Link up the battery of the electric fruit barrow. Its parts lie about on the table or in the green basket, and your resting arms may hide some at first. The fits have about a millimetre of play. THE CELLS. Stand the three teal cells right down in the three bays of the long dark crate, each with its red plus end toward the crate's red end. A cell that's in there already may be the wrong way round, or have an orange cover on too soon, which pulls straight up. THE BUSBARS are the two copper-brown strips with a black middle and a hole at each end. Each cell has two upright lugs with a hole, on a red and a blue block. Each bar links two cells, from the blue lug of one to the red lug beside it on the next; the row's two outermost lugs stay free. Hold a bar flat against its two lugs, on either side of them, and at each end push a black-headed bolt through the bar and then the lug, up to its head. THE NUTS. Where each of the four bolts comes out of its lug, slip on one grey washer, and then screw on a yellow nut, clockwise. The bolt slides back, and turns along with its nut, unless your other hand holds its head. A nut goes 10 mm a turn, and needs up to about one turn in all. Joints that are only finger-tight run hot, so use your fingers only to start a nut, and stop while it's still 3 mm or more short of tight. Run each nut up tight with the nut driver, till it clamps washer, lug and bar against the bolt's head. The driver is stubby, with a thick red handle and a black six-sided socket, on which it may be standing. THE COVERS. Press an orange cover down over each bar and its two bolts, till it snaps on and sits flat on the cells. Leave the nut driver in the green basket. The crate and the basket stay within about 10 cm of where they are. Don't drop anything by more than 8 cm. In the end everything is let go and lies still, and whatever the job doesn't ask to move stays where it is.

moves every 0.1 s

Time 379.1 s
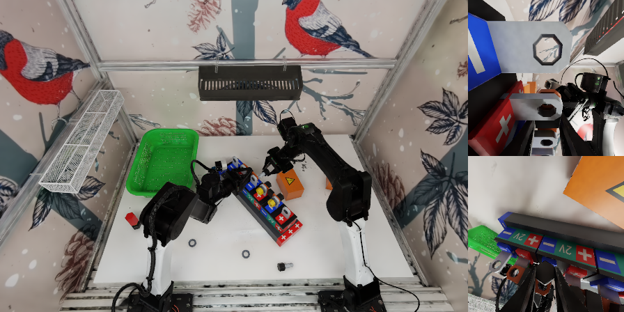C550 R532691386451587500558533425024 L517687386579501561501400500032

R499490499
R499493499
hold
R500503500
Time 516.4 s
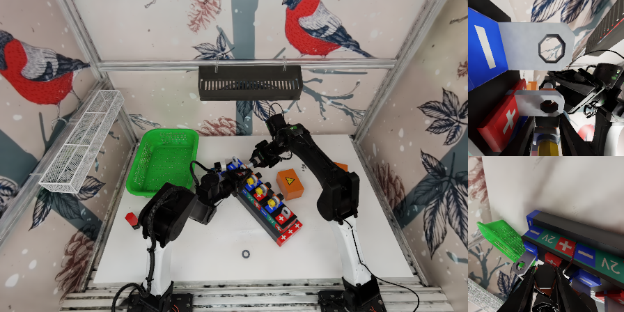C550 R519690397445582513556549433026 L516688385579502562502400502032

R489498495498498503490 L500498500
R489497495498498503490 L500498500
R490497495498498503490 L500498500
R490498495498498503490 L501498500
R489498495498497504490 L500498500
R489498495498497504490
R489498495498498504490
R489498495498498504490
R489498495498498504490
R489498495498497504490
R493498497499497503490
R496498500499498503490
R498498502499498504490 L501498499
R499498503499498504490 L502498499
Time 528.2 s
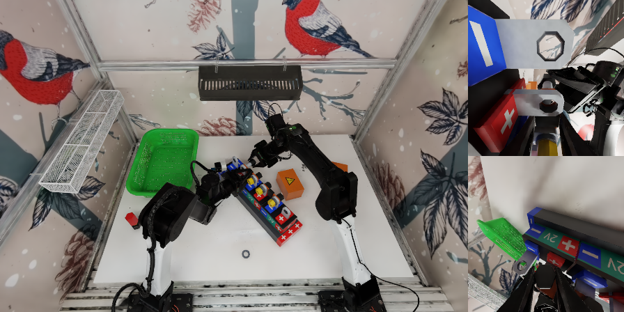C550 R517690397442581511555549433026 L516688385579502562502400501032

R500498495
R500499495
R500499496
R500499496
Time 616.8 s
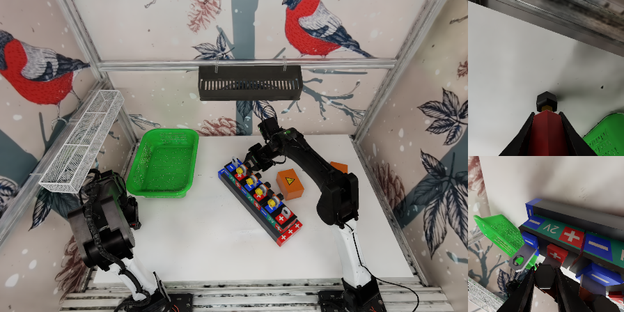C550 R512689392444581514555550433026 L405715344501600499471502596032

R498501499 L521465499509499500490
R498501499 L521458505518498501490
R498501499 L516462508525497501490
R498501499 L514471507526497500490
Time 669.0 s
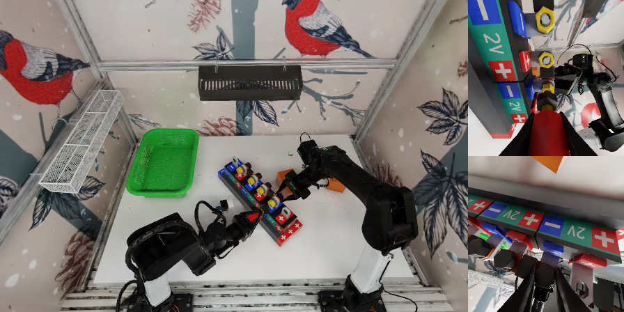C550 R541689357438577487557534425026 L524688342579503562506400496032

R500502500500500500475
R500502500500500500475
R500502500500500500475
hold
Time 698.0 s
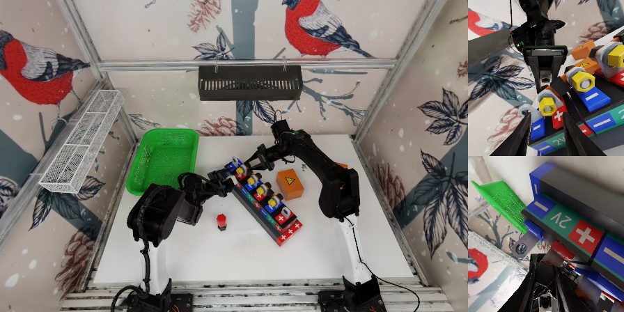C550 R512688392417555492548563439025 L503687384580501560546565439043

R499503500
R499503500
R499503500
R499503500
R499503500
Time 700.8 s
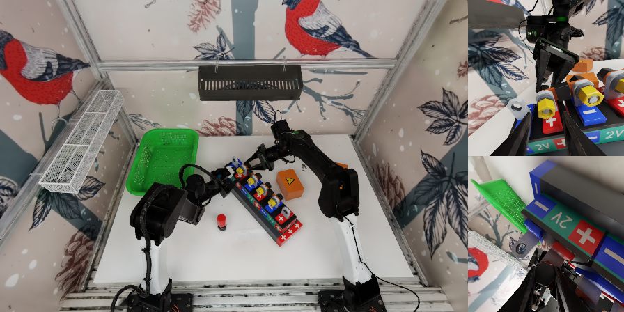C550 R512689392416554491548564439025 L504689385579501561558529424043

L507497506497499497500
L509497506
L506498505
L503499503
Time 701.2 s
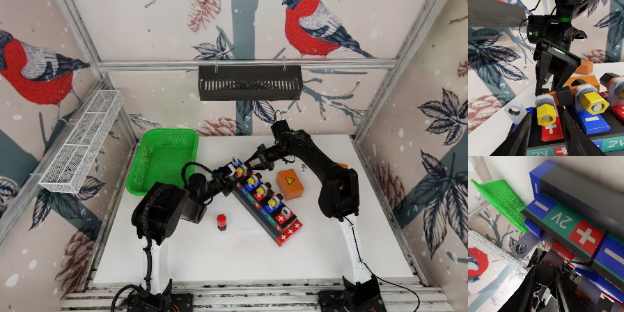C550 R512689392416554491548564439025 L506688386579501561559527423043

L502500502
L502499502
L502499502
L502499502
L502499502
L501499501
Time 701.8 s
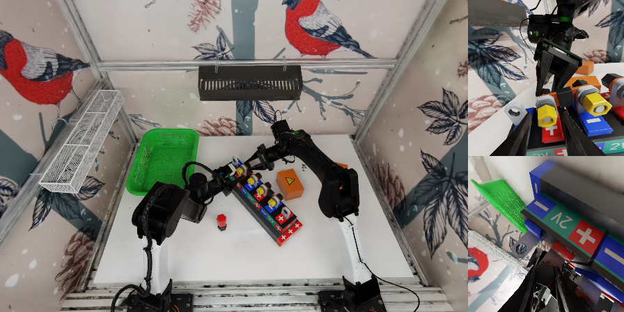C550 R512689392416554491548564439025 L506688387579501561559526424043

hold
hold
hold
L500499500500500500460
L500499500500500500460
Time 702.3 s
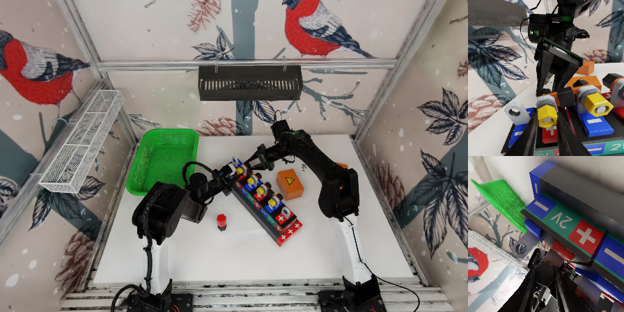C550 R512689392416554491548564439025 L506688387579501562559526424025

L501499500500501500477
L501499500500501500477
L500499500500501500477
L500499499486501490490
L500499499472501479490
L500499499461501470490
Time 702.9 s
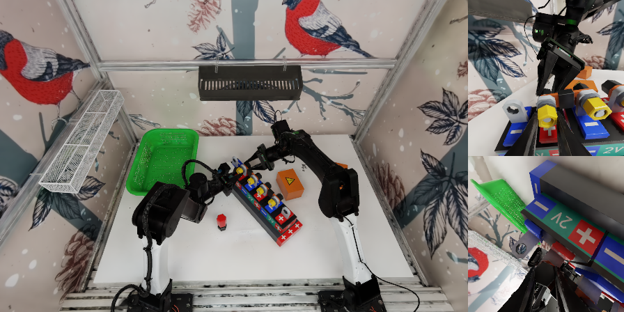C550 R512689392416554491547564439025 L507688387579501561561510421025

L500499499454501465490
L500499499465500473490
L500500499478500483490
L500500499499500499490
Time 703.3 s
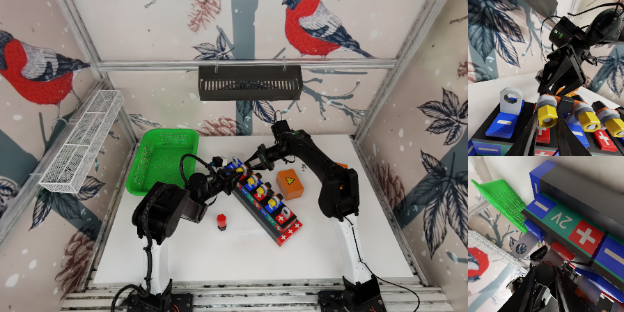C550 R512689392416554491547564439025 L507688387579501561559472424025

L500499500514500511490
L500500500515500511490
L500500500512500509490
L500499499507500505490
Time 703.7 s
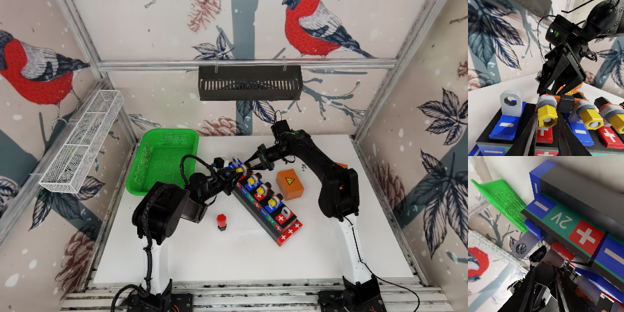C550 R512689392416553491547564439025 L507688387579501561560482422024

L500499499505500504490
L500500499504500503490
L500500499503500502490
hold
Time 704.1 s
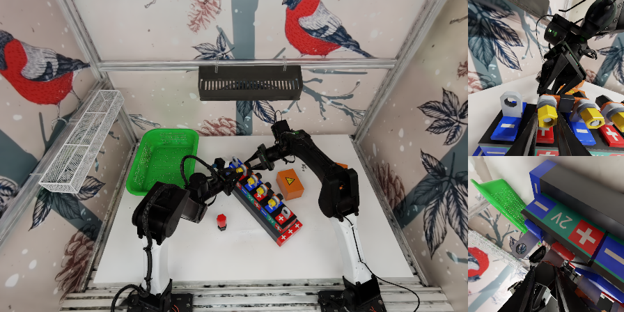C550 R512689392416553491547564439025 L507688387579501561561486422024

hold
hold
L500499499487500490490
L500499499473501479490
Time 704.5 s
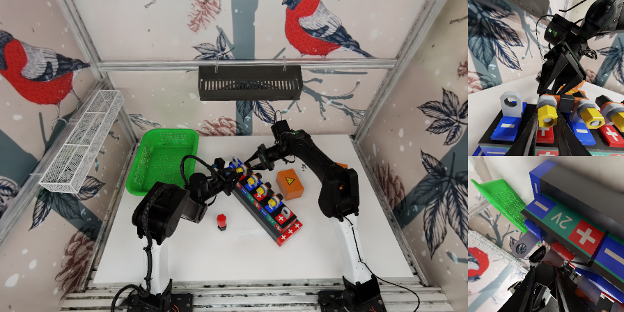C550 R512689392416553491547564439025 L507688387579501561560481422024

L500499499474501480490
L500500499481500486490
L500500499489500492519
L500500499493500495519
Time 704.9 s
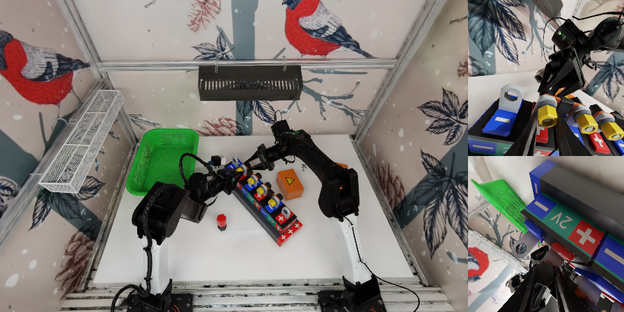C550 R512689392416553491547564439025 L507688386579501561557463427034

L500500499495500496517
L500499499496500497500
hold
hold
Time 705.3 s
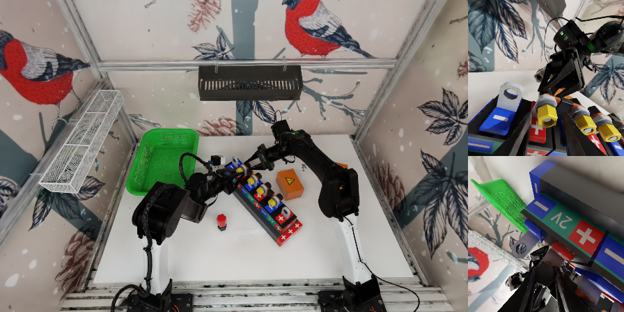C550 R512689392416553491547564439025 L507688386579501561556458428042

hold
hold
hold
hold
L487500491
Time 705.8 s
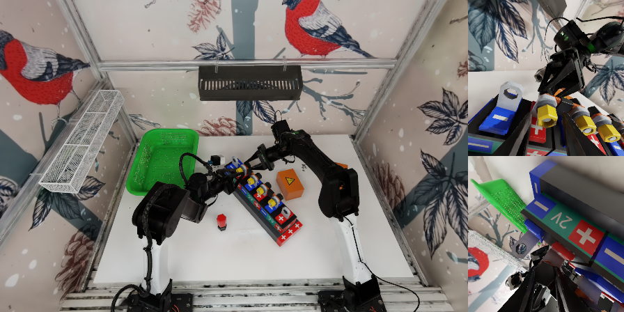C550 R512689392416553491547564439025 L507689386579502561555457429042

L474500483
L477497485
L481489486498498502500
L489486483493497505500
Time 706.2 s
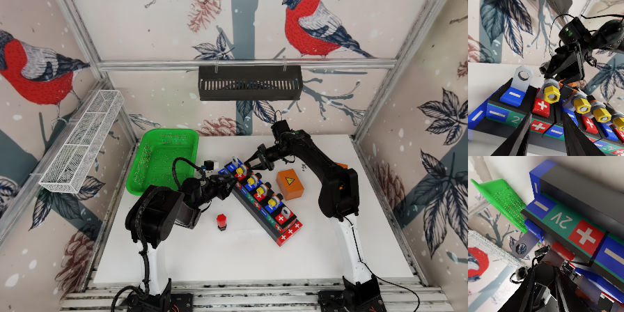C550 R512689392416553491547564439025 L500690381578507562558454433042

L490491479485496508514
L492500481480495510514
L494513483476494513508
L493525482472494516500
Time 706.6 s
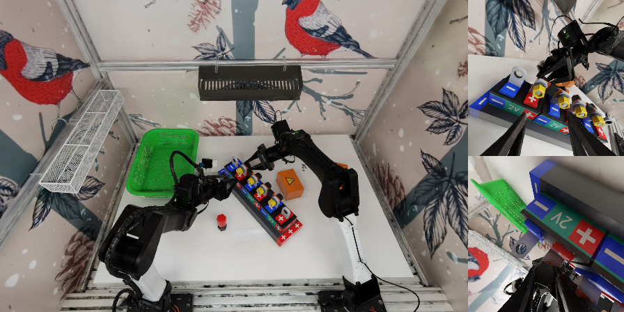C550 R512689392416553491547564439025 L499685374575521563564449442056

L492525482472494517500
L491519483474494518500
L491515483475495518500
L490515481475495519500
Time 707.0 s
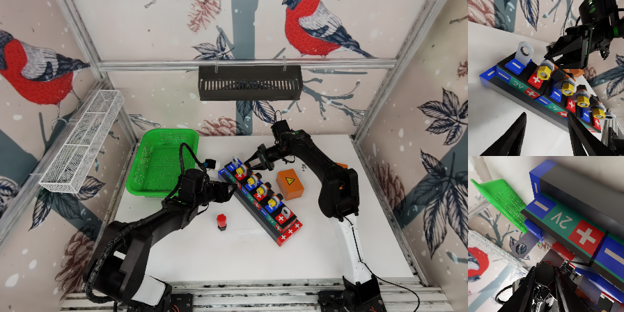C550 R512689392416553491547564439025 L498688369567546559574446459056

L489516480476496520500
L488515477476497521500
L487513476477498522500
L486511476478499522500
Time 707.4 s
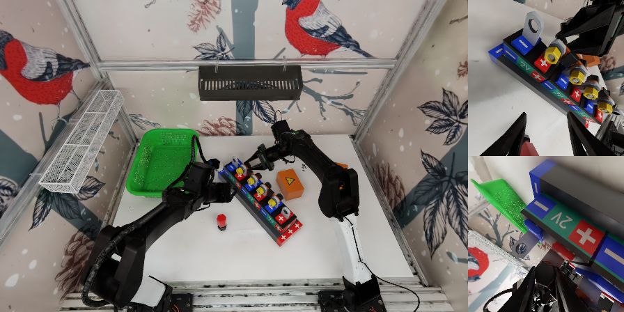C550 R512689392416553491547564439025 L496689364555568548584453472056

L486511475478500523500
L486515475477501524500
L485518473477502525500
L484518472477502526500
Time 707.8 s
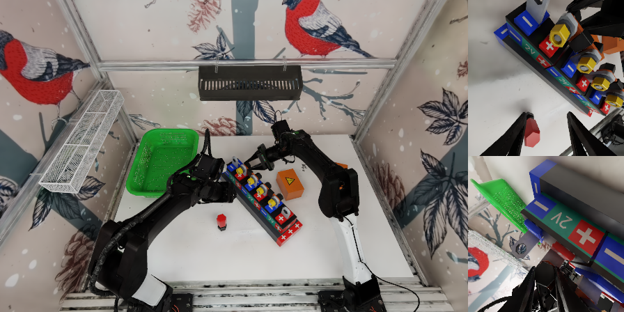C550 R512689392416553491547564439025 L495690359540585534591465479056

L483515472478503526500
L483513473479504526500
L482512472480505526500
L482511471480506526500
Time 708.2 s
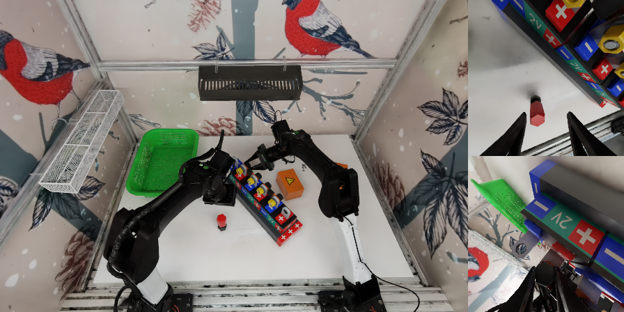C550 R512689392416553491547564439025 L493691353521596517596482480056

L481511472481506525500
L481511473483506523500
L482509479487504517500
L485510483491502512500
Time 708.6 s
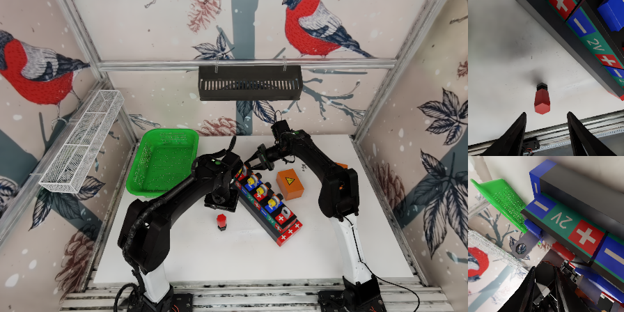C550 R512689392416553491547564439025 L491694348505600504597496477056

L489510489495501507500
L492512491496501505500
L493514491496501504500
L494512492497501503500
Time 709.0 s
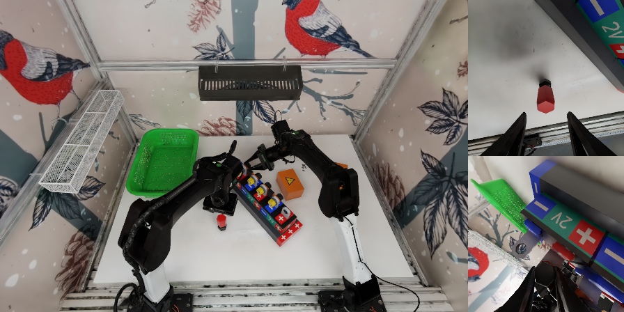C550 R512689392416553491547564439025 L489697345502600501597498477056

L495511493498500503500
L496510494
L496506495
L496502497
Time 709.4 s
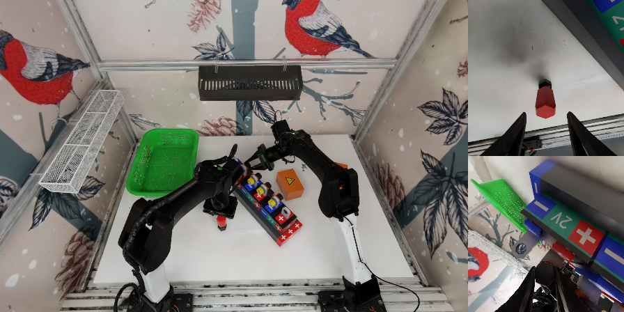C550 R512689392416553491547564439025 L490699344502600501597499476056

L496500498
L496500497
L495500497
L495500496
L495500496
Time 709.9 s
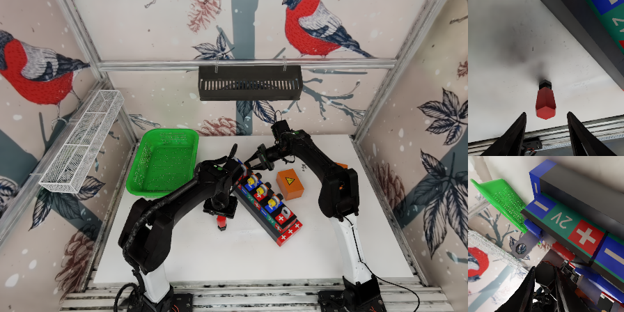C550 R512689392416553491547564439025 L489700345501600501597499476056

L496500496
L497499497
L498499497
L498499498
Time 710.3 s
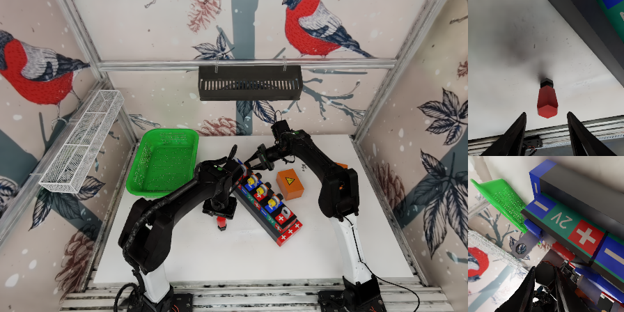C550 R512689392416553491547564439025 L489700344500600500597500477056

L499499499
hold
hold
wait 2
L501509500501501500500
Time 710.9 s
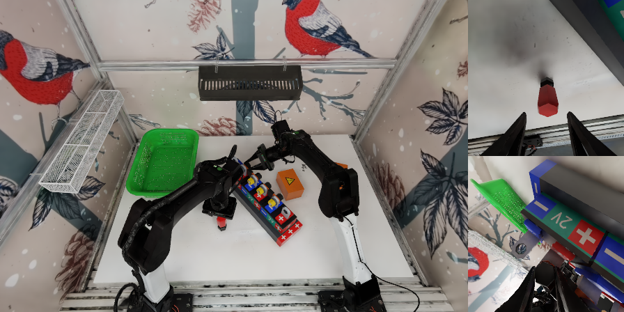C550 R512689392416553491547564439025 L488700343500600500597500477056

L502518499
L503522500
L505520504503501498500
L507518508503501498500
